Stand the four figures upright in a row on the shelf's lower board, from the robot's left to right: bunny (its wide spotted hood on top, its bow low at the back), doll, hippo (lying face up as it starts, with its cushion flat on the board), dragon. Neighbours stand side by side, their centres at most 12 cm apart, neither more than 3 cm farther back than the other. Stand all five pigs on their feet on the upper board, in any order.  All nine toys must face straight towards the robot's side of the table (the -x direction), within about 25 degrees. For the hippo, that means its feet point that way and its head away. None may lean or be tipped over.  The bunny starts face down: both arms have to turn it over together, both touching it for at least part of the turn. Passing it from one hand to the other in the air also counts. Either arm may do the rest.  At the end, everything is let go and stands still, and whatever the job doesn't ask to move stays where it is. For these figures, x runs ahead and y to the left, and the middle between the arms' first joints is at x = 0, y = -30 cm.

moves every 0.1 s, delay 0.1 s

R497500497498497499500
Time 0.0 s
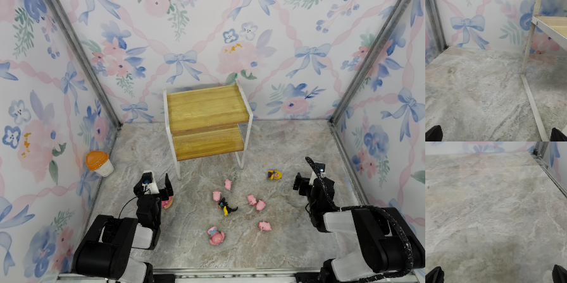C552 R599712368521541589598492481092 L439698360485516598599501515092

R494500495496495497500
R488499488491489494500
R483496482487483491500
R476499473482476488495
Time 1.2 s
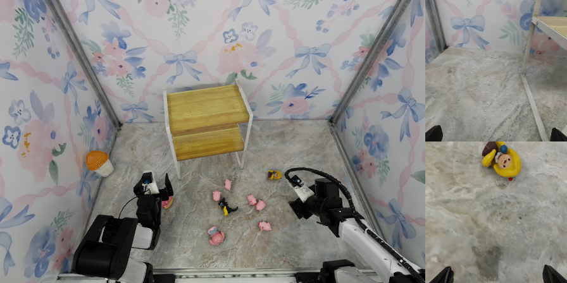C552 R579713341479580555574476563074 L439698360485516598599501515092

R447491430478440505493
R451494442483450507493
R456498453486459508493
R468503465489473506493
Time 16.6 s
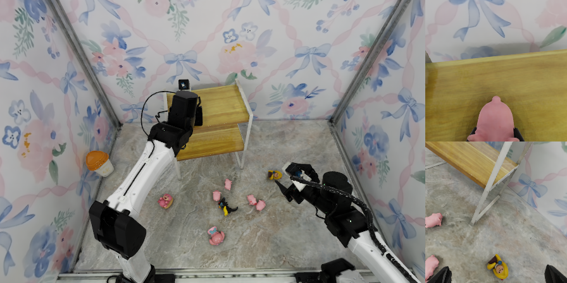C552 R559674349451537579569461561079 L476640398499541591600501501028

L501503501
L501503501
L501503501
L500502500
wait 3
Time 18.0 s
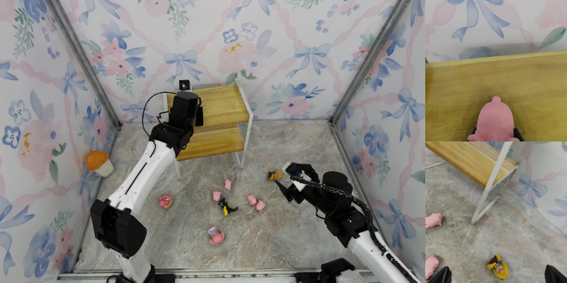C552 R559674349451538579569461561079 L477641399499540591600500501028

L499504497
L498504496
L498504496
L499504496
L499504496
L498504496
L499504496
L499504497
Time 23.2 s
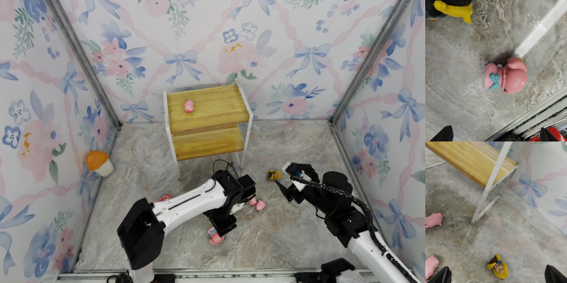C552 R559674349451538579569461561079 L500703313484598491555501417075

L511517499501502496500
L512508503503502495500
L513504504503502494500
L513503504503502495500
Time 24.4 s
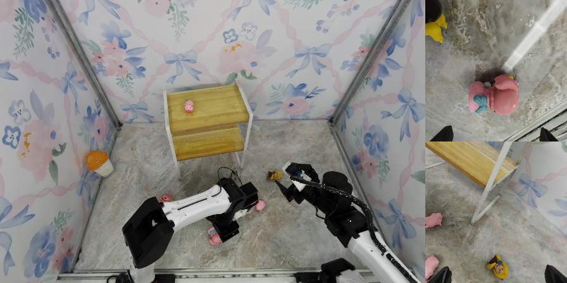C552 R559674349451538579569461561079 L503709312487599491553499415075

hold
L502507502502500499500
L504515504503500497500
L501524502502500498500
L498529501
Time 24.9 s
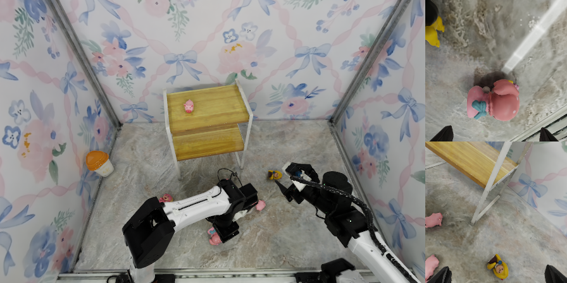C552 R559674349451538579569461561079 L503712312487599491552499415075

L497528500501500500500
L496527499
L497521500501500501500
L497516501
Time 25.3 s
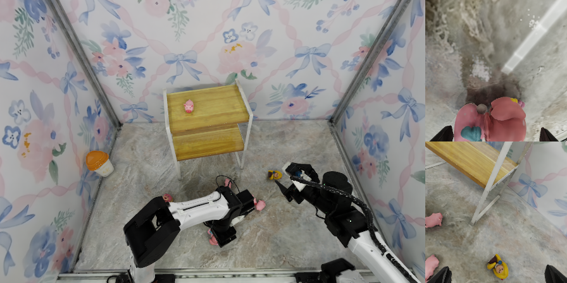C552 R559674349451538579569461561079 L501720310487599491552499415075

L499510502
L498508502501500501500
L498505502
L498504502
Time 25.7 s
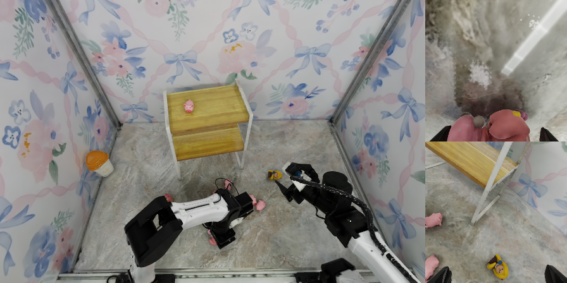C552 R559674349451538579569461561079 L501722310487599491552499415075

L497503501500500501495
L497503501500500501495
L497503501500500501493
L497502501500499501493
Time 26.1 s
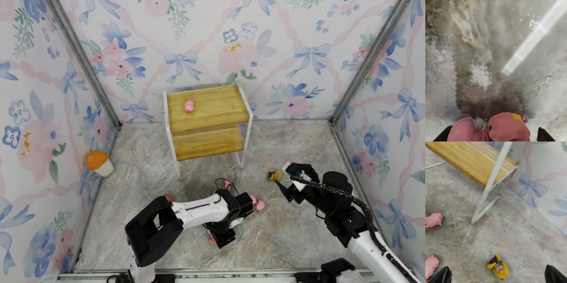C552 R559674349451538579569461561079 L501723310487599491552499415070

L498502502500499501493
L498501501500499501493
L499501501500500501493
L500500500500500500493
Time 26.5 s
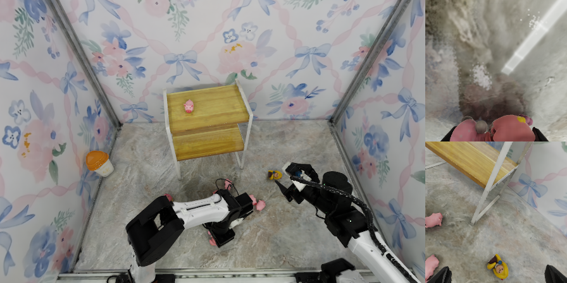C552 R559674349451538579569461561079 L500724310486599490552499414060

L500499500500500500493
L500499500500500500495
L500496500500500500495
L500494500500500500506
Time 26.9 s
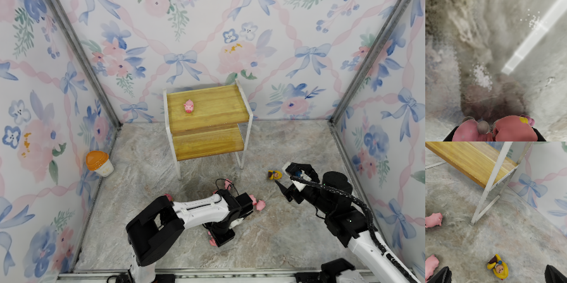C552 R559674349451538579569461561079 L500724310486599490552499414058

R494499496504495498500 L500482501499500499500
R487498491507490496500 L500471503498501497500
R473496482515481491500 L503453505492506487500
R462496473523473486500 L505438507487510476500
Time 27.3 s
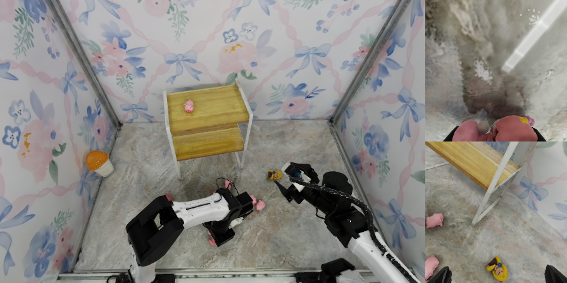C552 R558673349448536578565458563079 L500721310486598489551498414058

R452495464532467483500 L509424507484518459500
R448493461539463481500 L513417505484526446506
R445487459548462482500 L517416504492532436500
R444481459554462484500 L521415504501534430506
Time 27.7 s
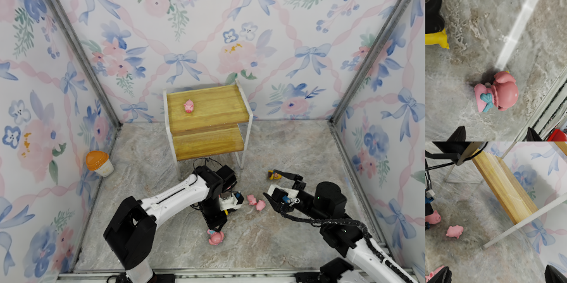C552 R543672338428525565534431564079 L500703317518595476536471411053

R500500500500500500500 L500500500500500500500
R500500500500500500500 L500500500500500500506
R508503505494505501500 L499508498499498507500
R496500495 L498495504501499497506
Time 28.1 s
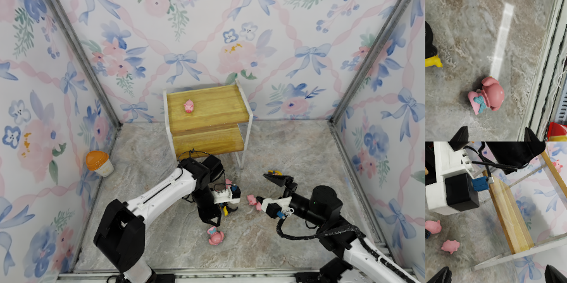C552 R537670335420519557521419555079 L501697317534589471520463409048

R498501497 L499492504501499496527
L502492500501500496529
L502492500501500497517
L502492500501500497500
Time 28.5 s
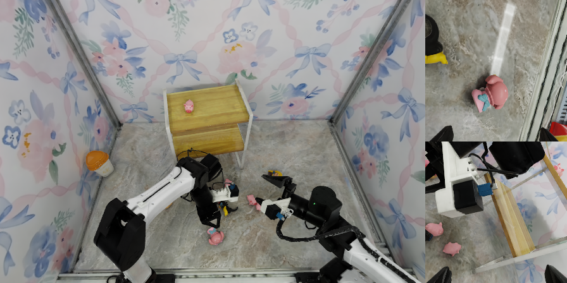C552 R536670334420519556520419556079 L500698319534589471521463410075

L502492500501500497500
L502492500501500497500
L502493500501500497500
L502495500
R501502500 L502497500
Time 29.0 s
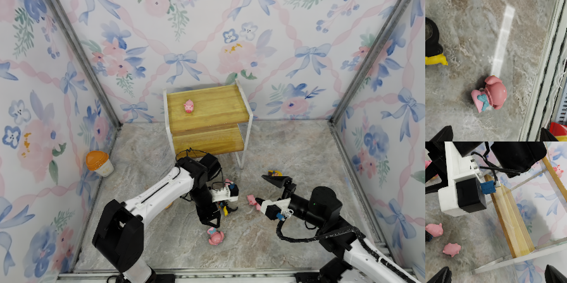C552 R536670334419519556520419555079 L500696318536589472520463409075

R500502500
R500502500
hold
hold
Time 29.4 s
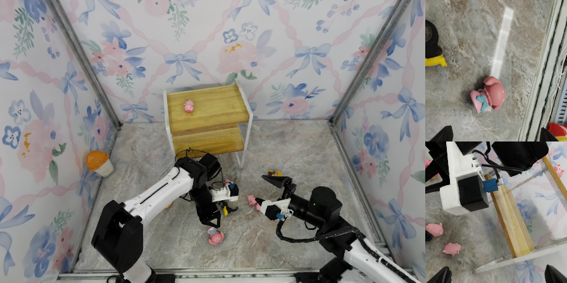C552 R536670334420519556520419555079 L500696318537589472520463409075

hold
R507502506496504502500 L501503498500498506500
R514503511491509503500 L502506495500497512500
R530506522481519508500 L502515491502491527500
R543507531472528512500 L501524486505487539500
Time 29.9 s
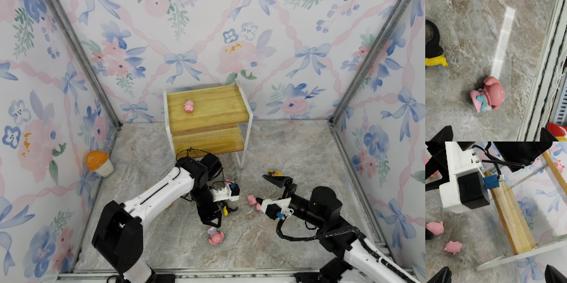C552 R537671335422521558522422558079 L501695318534590473522464409075

R552506537467534517500 L498535487510482545500
R554505537465537520500 L492540492515479545500
R543506528471531518500 L487536499515481536500
R532508520477524515500 L487529504514485526500
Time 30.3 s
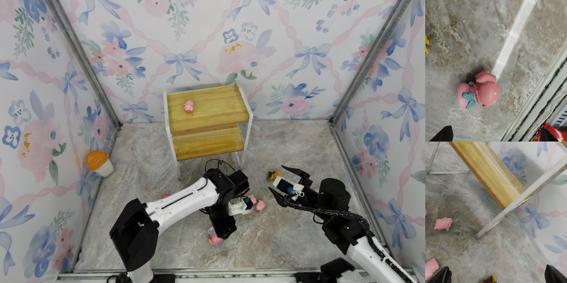C552 R553673346441531575552444564079 L505702311502598481540482410075

R518505510486514510500 L488519507511489516500
R510502506492508507500 L489514506508493511500
R505497505496505505500 L490513505505496508500
R503495504498503503500 L492513502503498507500
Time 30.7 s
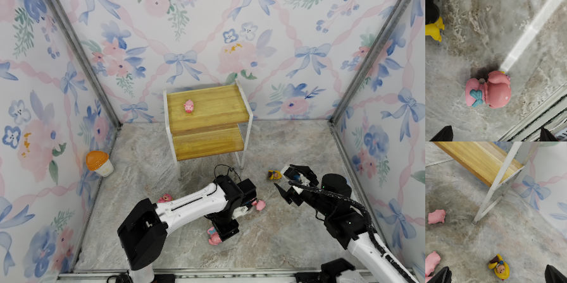C552 R559676348449538578566459563079 L503705312492599489551495414075

R502494504499502502500 L493512501502499507500
R502493504 L493512501502499506500
R502494503 L494511500501500506500
R501497502 L495508500501500504500
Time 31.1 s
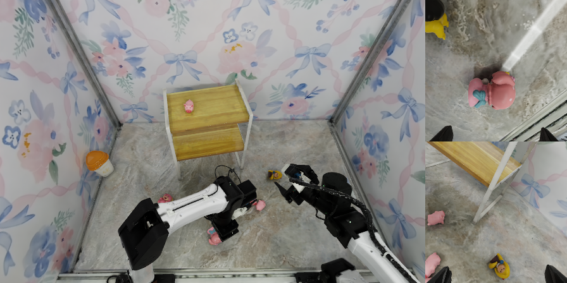C552 R559675349450538578568460562079 L502707312489599490552498415075

L498504501
hold
hold
hold
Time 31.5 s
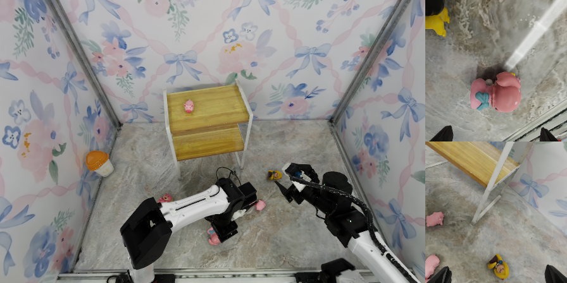C552 R559674349451538578568461562079 L501708312486599491552500415075

hold
L504507501501501498500
L508515504502502495500
L505525502501502496500
L502530500500501498500
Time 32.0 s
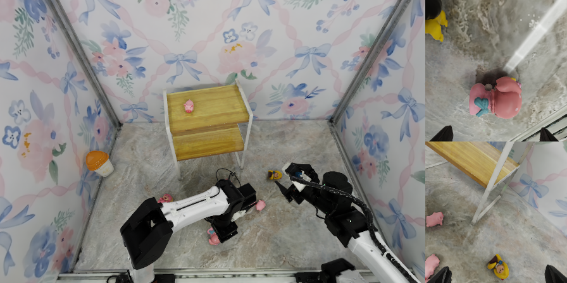C552 R559674349451538578568461562079 L502711312487599492552500415075

L499529498
L498527498499501500500
L499519499
L501514500
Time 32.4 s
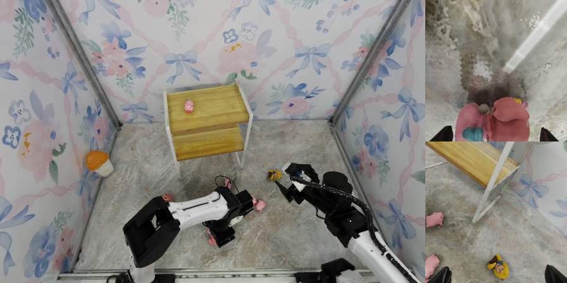C552 R559674349451538578568461562079 L500720311486599491552500414075

L501509500
L501506500
L501503501499501499500
hold
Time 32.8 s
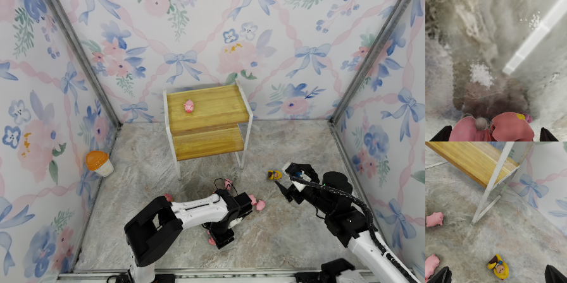C552 R559674349451538578568461562079 L499723310486599491552500414075

L501501500499501500495
L500500501499501500495
L501500501500501500493
L501499501500501500493
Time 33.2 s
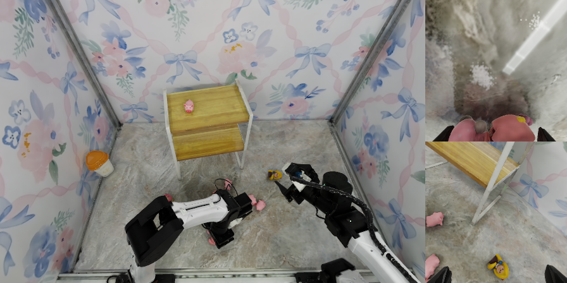C552 R559674349451538578568461562079 L499724310486599491552500414070

L501499501500501500493
L501499501500501500493
L501499501500500499493
L501499501500500499493
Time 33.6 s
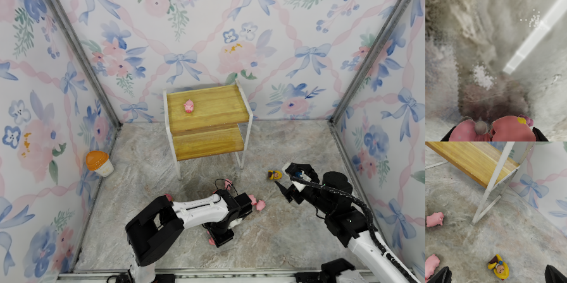C552 R559674349450538578568461562079 L499724310486599491551500414060

L501498501500500499493
L501498501500500500495
L501498501500500500495
L501499500500500500506
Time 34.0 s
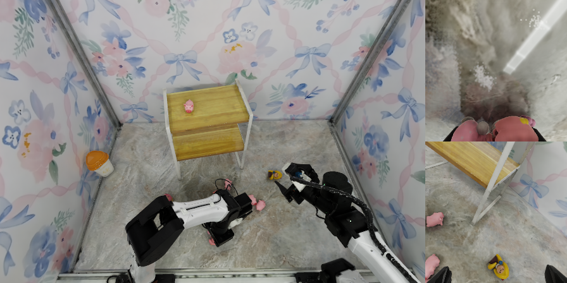C552 R559674349450538578568461562079 L500724310486599491550499414058

hold
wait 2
L498497499
L499494499
R493499496503496498500 L499483501499500498500
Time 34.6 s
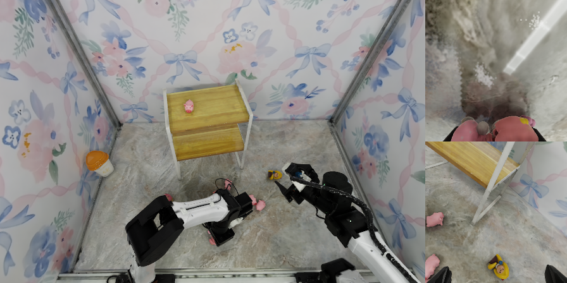C552 R559674349450538578568461562079 L500723310486599491550499414058

R487498491507491496500 L501473502497500496500
R474496482515482491500 L503457503492505486500
R463495474523474487500 L504442504486510476500
R452495465533467483500 L507429505484518460500
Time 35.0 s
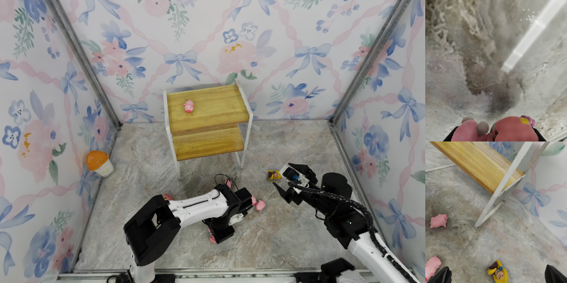C552 R555673347444534576560453565079 L500717312490599487549493413058

R448494461539463481500 L512422504484526447500
R445488459548462482500 L516420503492531437500
R444482459554462484500 L521419503500533431500
R445480458558465488500 L524417506513532428500
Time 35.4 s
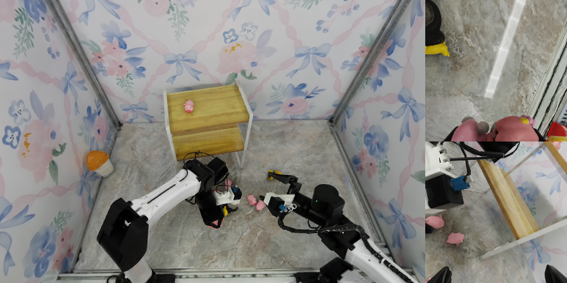C552 R538671335422521559524423559079 L500697318531591473524465409058

R446479457560467491500 L525414510523529426500
R451485463552473495500 L520420512528522434500
R455491468544478498500 L514428511530517442500
R467496478529485500500 L508448505523511459500
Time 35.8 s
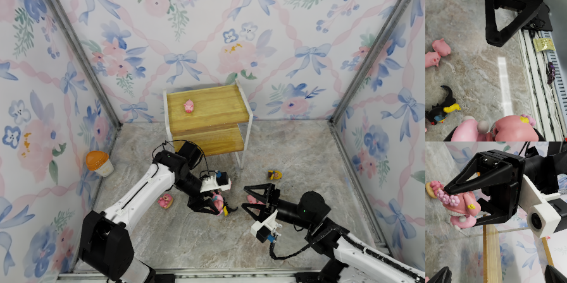C552 R520666324406506534500402519079 L503677323573564475485479403058

R476501486518491500500 L504463501517507471500
R489499493510496501500 L504475498511505481500
R495497496506498501500 L503481496507503486500
R499496498504500502500 L504484496505503489500
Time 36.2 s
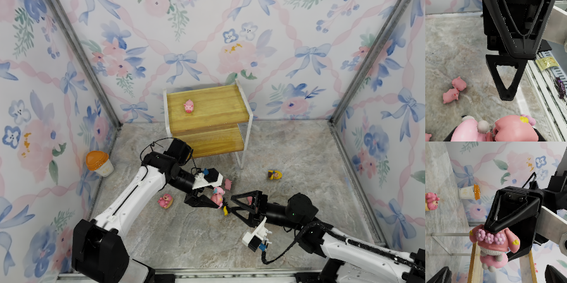C552 R512667320403503524497400501079 L504669325584549478477496403058

R499497499 L503486496504502491500
R499498499 L502487497503502492500
L502487497503501492500
L502489497503501493500
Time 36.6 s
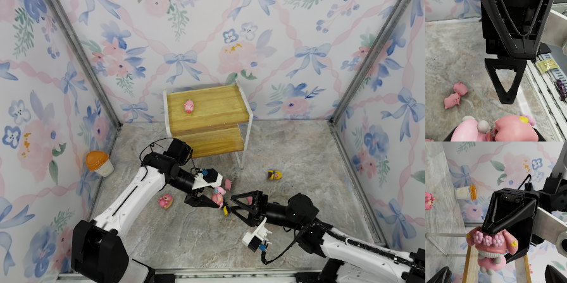C552 R512666319403501524499400499079 L504668325586546478475499403058

R500502500 L501492498502501495500
R501503500 L501495499
R501503500
R501504501
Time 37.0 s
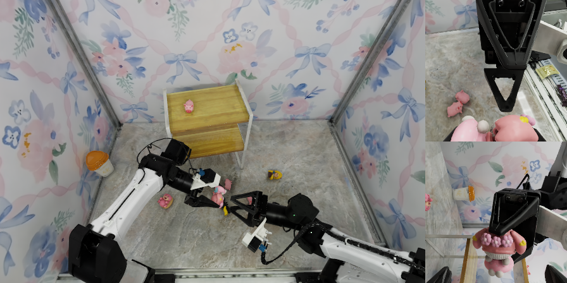C552 R511665319403500523500400498079 L505665324588542478474503403058

R501504501 L500502501
R501503500 L500502501
R501504500 L500502501
R501504500 L500502501
R501503500 L500502501
L500502501
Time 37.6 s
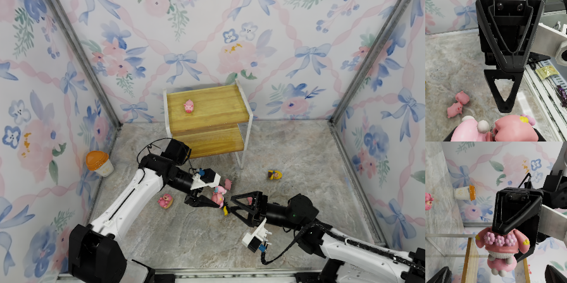C552 R512666319403500524499400498079 L505665324588541478474503403058

L500502501
L500502501
R497500503500502499500 L500502501
R494501506500504498500 L500502501
R488498507500504498500
R484493507500504498500
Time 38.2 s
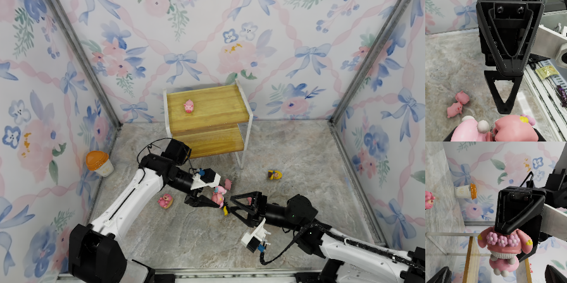C552 R511667320403502525498400499079 L505665324588541478474503403058

R480487507501502500500
R478483506
R478489507
R479491506
